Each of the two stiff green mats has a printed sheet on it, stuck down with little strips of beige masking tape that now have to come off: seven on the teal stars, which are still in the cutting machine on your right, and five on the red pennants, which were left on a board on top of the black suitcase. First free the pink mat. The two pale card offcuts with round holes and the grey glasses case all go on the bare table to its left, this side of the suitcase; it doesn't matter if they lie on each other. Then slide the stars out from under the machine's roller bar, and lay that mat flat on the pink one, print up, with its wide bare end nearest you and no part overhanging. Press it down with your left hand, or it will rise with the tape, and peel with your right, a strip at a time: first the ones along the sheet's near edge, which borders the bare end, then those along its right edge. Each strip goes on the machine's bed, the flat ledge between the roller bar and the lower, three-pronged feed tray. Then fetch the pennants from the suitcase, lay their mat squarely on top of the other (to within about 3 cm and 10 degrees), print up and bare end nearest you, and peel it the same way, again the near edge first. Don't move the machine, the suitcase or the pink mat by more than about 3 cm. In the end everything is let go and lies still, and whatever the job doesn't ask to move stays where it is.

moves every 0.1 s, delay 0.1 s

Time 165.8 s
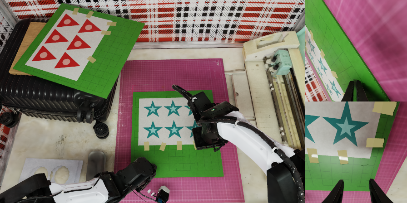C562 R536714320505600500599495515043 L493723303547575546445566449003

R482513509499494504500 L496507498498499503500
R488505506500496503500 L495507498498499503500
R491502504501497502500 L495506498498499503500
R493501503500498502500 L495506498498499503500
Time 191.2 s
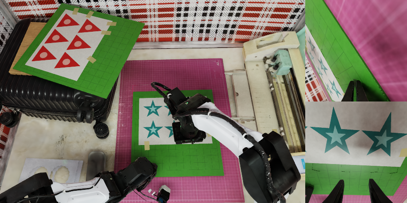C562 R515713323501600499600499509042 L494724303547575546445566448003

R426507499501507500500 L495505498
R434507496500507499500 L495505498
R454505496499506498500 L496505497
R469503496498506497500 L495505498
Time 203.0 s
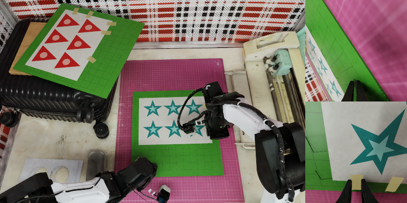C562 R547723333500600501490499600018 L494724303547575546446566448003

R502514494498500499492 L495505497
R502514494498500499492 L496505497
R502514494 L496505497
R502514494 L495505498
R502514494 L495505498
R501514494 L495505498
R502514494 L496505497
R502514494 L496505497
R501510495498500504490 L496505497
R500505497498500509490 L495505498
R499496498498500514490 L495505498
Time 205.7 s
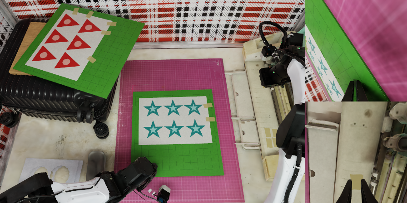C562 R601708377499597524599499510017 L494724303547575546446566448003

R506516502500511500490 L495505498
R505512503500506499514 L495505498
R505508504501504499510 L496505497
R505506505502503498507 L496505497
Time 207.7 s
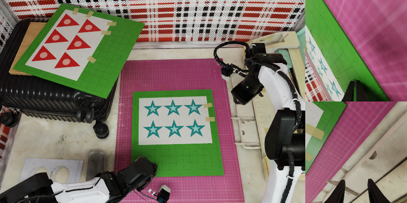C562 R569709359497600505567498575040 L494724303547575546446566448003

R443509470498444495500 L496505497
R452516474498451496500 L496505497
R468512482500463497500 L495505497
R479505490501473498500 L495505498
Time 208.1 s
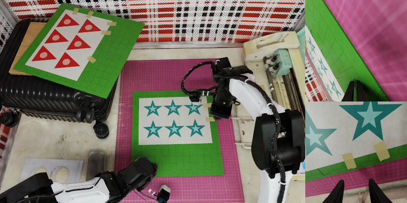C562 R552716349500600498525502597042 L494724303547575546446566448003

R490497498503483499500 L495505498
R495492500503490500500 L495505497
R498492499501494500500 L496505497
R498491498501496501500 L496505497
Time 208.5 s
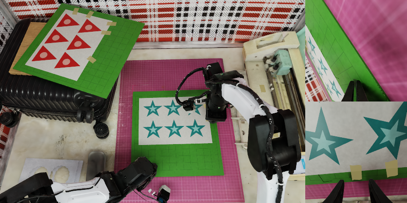C562 R548719348502600499510500600042 L494724303547575546446566448003

R498490497500496501500 L495505497
R498490497500497501500 L495505498
R498490497 L495505498
R499490497 L495505497
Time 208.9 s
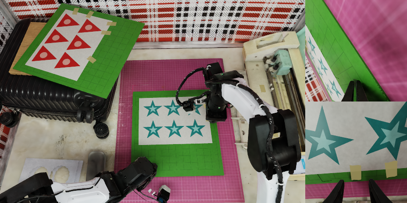C562 R548719348502600500507500600042 L494724303547575546446566448003

R499492498 L496505497
R499494498 L496505497
R499498499 L495505497
L495505498
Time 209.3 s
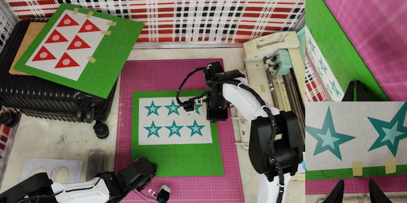C562 R549717347502600499506500600042 L494724303547575546446566448003

R498499501 L495505498
R498499502 L495505497
R499499502 L496505497
L496505497
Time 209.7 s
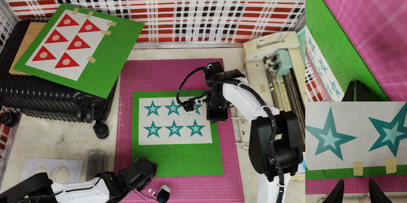C562 R548717348501600499506500600042 L494724303547575546446566448003

L495505498
L495505498
R500509501500498500500 L495505497
R499518502499497499500 L496505497
R500522501499497499500 L496505497
R500526500 L495505497
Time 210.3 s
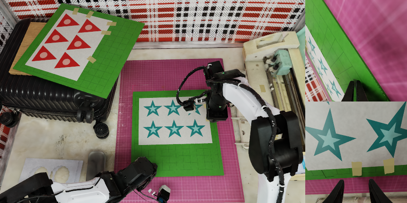C562 R548716349501600501505499600042 L494724303547575546446566448003

R501530497 L495505498
R501533495497499499500 L495505498
R501533494497499499500 L495505497
R501531495 L495505497
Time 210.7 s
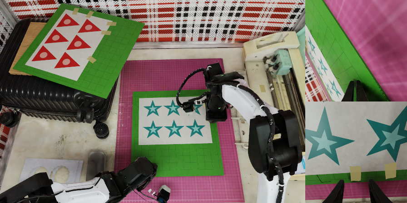C562 R548720348501600501505499600042 L494724303547575546446566448003

R501527496498499499489 L495505497
R501523497498499499489 L495505497
R501521497498499499485 L496505497
R501520496497499499491 L495505497
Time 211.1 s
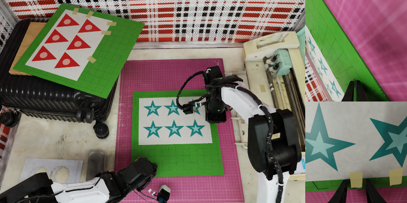C562 R548723348500600502505498600030 L494724303547575546446566448003

R502521494497499499487 L495505497
R502521494496499499491 L495505498
R502521495497499499489 L495505497
R502521495497499498491 L495505497
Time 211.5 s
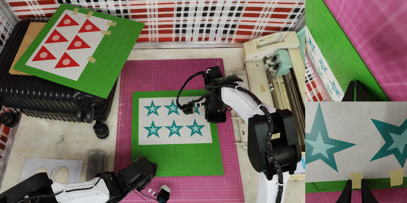C562 R548723348500600502504498600017 L493724303547575546446566448003

R502521495497499498492 L496505497
R502521495497499498492 L496505498
R502521495497499498490 L496505498
R502521495497499498490 L496505498
R502520495497499498490 L496505497
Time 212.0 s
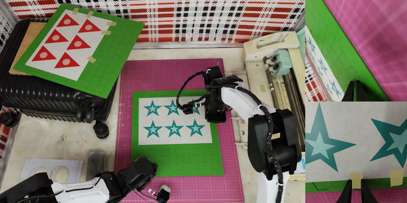C562 R548723348500600502504498600017 L493724303547575546446566448003

R502520495497499498490 L496505497
R502520495497499498490 L496505497
R502520495497499498490 L495505498
R501515496497499503490 L495505498
R501511497498499507490 L495505498
R499502498498499513490 L496505497
R496494499499499517490 L496505497
R497470500499500513490 L496505497
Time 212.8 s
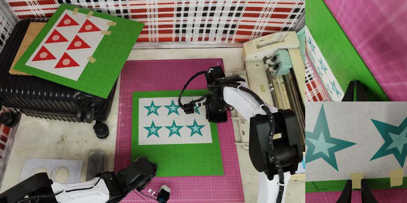C562 R548723348492600501504500600017 L493724303547575546446566448003

R498447500500501506490 L495505498
R517442511502518503490 L495505498
R537446521503535502490 L495505498
R556470525501551503490 L496505497
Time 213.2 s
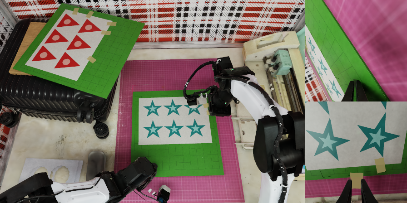C562 R549711352486599504510497599017 L493724303547575546446566448003

R566490527499559503490 L496505497
R565501529499562504490 L496504497
R562506533500563504490 L495505498
R562509538501565504490 L495505498
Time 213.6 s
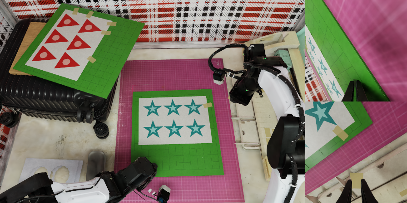C562 R572705362488598515567497574017 L493724303547575546446566448003

R564508540502566503490 L496505497
R561507539503562502490 L496505497
R558508535503558502490 L496505497
R541515523502542501490 L495505498
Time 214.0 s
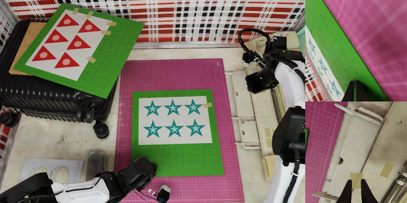C562 R588706373495598521596499529017 L493724303547575546446566448003

R526523513500529501490 L495505498
R513524505499517500490 L496505497
R508522504499510499490 L496505497
R507518504500506498514 L496505497
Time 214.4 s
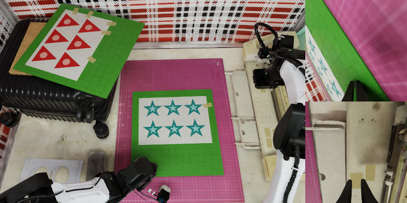C562 R595710376498597522600501502017 L493724303547575546446566448003

R507515503500504498510 L495505498
R506513503500503498507 L495505498
R506511503500503498500 L495505498
R506511503500503498500 L496505497
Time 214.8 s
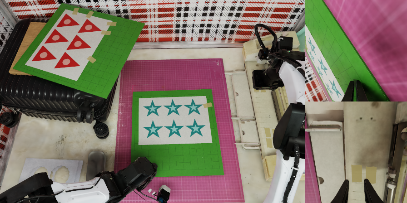C562 R595711376499597523600502500027 L493724303547575546446566448003

R506511502500502498500 L496505497
R505510501 L496505497
R504497501 L495505498
R503482501 L495505498
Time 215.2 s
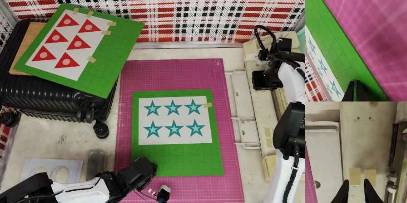C562 R596714377500597522600500499027 L493724303547575546446566448003

R499466500500497499500 L496505498
R494456499500493499500 L496505497
R475468491497474497504 L496505497
R457487483493457495500 L496504497
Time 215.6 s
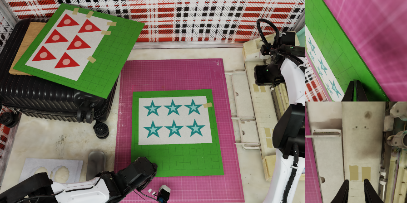C562 R596704379501597526600498503028 L493724303547575546446566448003

R441501475490442493507 L496505498
R433500474491434492505 L495505498
R435494476493431493507 L495505498
R440488478495431493500 L496505497
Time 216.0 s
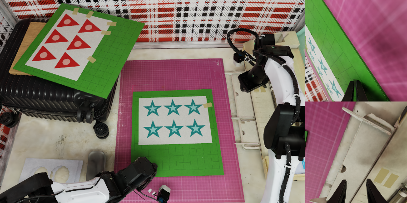C562 R580710374497599514586496550035 L493724303547575546446566448003

R443488478496431494506 L496505497
R444493477496431493500 L496505497
R448505477495434494500 L496505498
R452516477494438494500 L496505498
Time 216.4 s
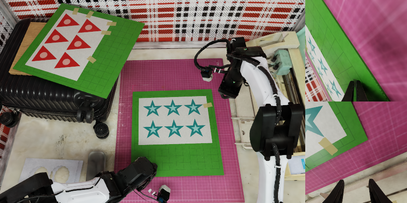C562 R560711369497600507537495593042 L493724303547575546446566448003

R466517481494451495500 L495505498
R476518486495462496500 L495505497
R489512491497476497500 L496505497
R498506493497487498500 L496505497
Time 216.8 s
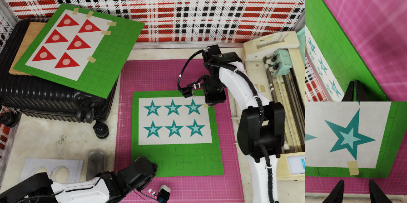C562 R547717365500600502490498599042 L493724303547575546446566448003

R501500495498493499500 L496504498
R500498496498495500500 L495505498
R499498496498496500500 L496505498
R499498495498497500500 L496505497
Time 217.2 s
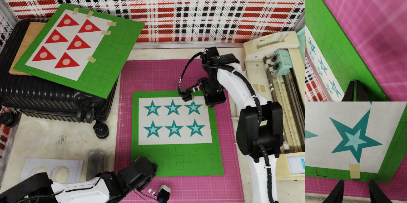C562 R547718364501600502483499598042 L493724303547575546446566448003

R499498495 L496505497
R499498496 L496505497
R500498496 L495505498
R500498497 L495505498
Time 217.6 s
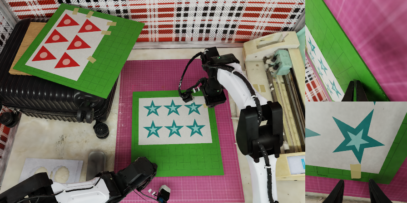C562 R547718364501600501481500598042 L493724303547575546446566448003

R499498499 L495505498
L496505497
L496505497
L496505497
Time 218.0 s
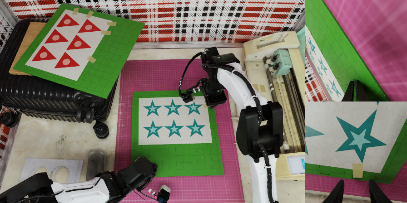C562 R547717363501600500481500598042 L493724303547575546446566448003

L496505497
L496505498
R500508501 L495505498
R500515501499499500500 L495505498
R500519501 L496505497
R499520500 L496505497
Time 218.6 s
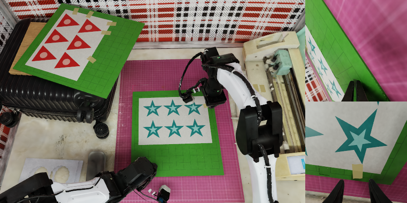C562 R547719363502600499480501598042 L493724303547575546446566448003

R500519500 L496505497
R500518499 L495505498
R500517500 L495505498
R499518500 L495505498
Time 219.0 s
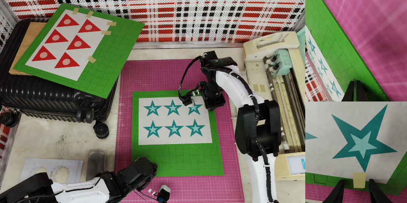C562 R547723363502600498480502598042 L493724303547575546446566448003

R499518500501499501489 L496505497
R500518500501499501489 L496505497
R500518498500499500485 L496505497
R500519495498499500491 L495505498
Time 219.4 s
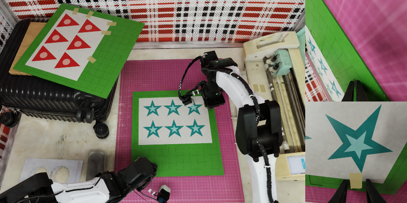C562 R547723364501600501480499598030 L493724303547575546446566448003

R500519494498499500487 L496505498
R501519494498499500491 L496505497
R500520495498499500489 L496505497
R501520495498499500491 L496505497
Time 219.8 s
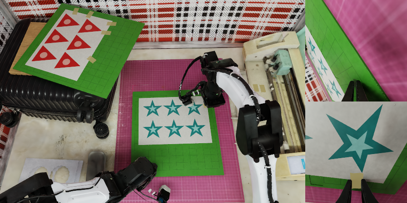C562 R547723364501600502480499598018 L493724303547575546445566448003

R501520495497500500492 L495505498
R501520495497500500492 L495505498
R500520495 L495505498
R500520495 L496505497
R500520495 L496505497
R500520495 L496505497
R500520495 L496505497
R500520495 L496505497
R499515496497499505490 L495505498
R499510497496499509490 L495505498
R498500498495499514490 L495505498
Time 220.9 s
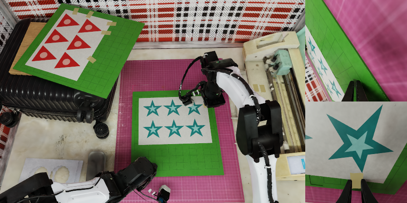C562 R547723364499600501480499598017 L493724303547575546445566448003

R498490499495499517490 L496504497
R502464499497503512490 L496505497
R507439499500507506490 L496505497
R526444499501526502490 L495505498
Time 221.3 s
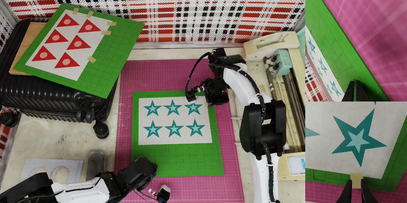C562 R548719365488599498481500598017 L493724303547575546445566448003

R545460494500545501490 L495505498
R562479491498560502490 L496504498
R570488495499567501490 L496505497
R567491504503569500490 L496497497
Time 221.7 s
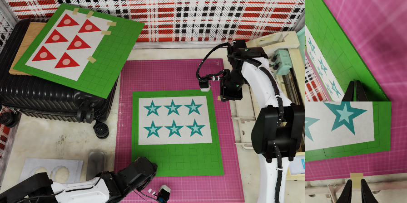C562 R562710363488599500521503598017 L493724303547575546445566448003

R564490508505569499490 L496489497
R564488509506570498490 L495480498
R566486510506570497490 L497472499
R564487509506567497490 L489465501499499499500
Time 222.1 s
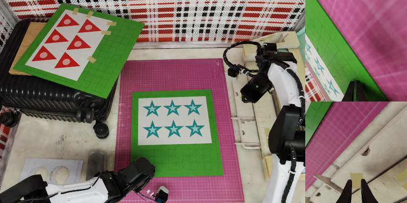C562 R583711362491600504578504563017 L490724302542580543442561446003

R561489508506563497490 L484456504500498497500
R544497509506548497490 L464450506499497497500
R530505510506534496490 L447449504498496499500
R516508511506519497490 L433454502496493501500
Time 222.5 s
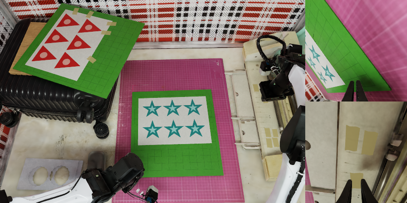C562 R600711362497600508599502510017 L479716301536584541441555440003

R509512509504511497490 L426461497493492503500
R506509506503506498514 L423469495491485504500
R504506506503503498510 L423472495491480503500
R504494505503502498507 L430474496493476502500
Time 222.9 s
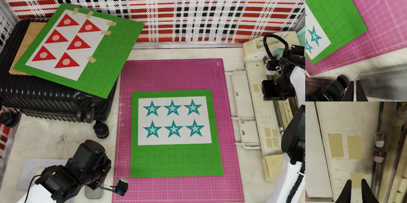C562 R602713363499599511600501499023 L451706301523589539452545424003

R503482504502502498500 L435476498494474502500
R499469504504498497500 L454479501498480501500
R494458504506494496500 L468480505501486500500
R472463500512478494500 L487482509505494498500
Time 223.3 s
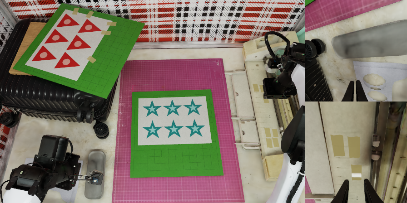C562 R602709364499599511600501500027 L428704298505595530479530407003

R451463498518463492500 L497483512508499498500
R435462500525451490500 L503483515510502497500
R431462510532444490500 L505482517511502497500
R433466517535442491500 L505482518511502497500
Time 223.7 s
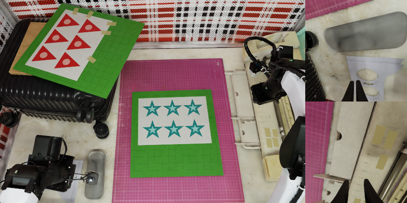C562 R583703358497598520592495540027 L426704296504596526481527406003

R433469517535442491500 L505482519512502497500
R432468517535442491500 L504484518511502498500
R429466516536442492500 L503488514509501498500
R423462514539444494500 L502493509505500499500
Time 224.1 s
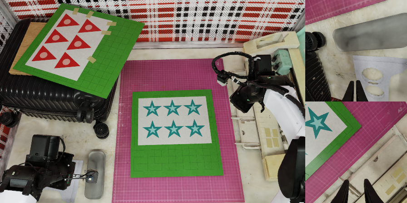C562 R564699357487592536561479577027 L427700299506594533480533408003

R419458512541446496500 L501497505
R415454510545451500500 L500499502
R412448509547455503500
R411444508549460507500
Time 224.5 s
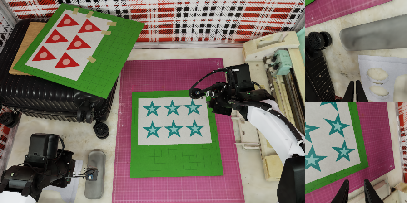C562 R536694356462578550509449586027 L427699301507593536480537409003

R410438508551464511500
R410435507552466514500
R410431505552467515500
R411431506551467517504
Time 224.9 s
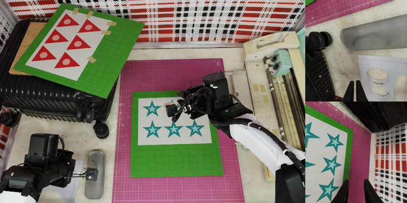C562 R511685355439556556489424564027 L427699301507593536480537409003

R412438506549467518500
R421445511543470519516
R428442514540471522514
R447443512534477521514
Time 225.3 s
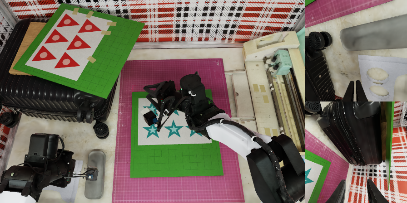C562 R482678358414525545486405527043 L427699301507593536480537409003

R462448507528481518507
R480457499520488513500
R489464495515493510500
R495471494512496507500
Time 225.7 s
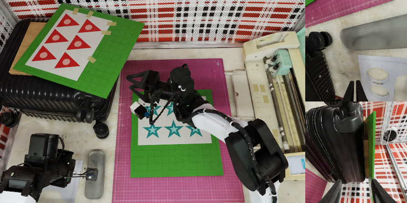C562 R473671361407508535495401510050 L427699301507593536480537409003

R497476495510497506500
R498479497508498505500
R499480498508499505500
R499482498507500504500
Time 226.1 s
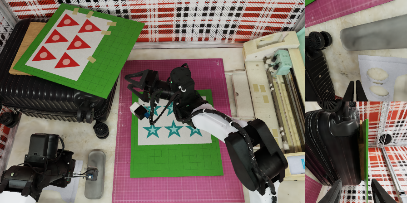C562 R472670360406506533496400507050 L427699301507593536480537409003

R500485499506500503500
R500489499504500502500
R500492499
R501494499
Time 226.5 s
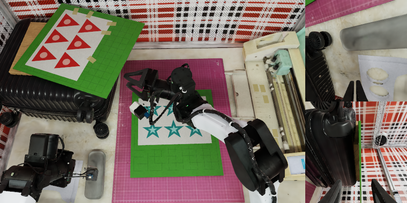C562 R472667360406502533499400503050 L427699301507593536480537409003

R501496500
R501497500
R501497500
R501497500
R501497500
R501497500
R501497500
R501497500
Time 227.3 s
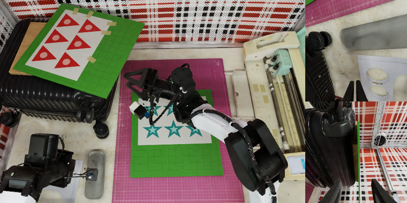C562 R472666360406501533500400502050 L427699301507593536480537409003

R500499500
hold
hold
hold
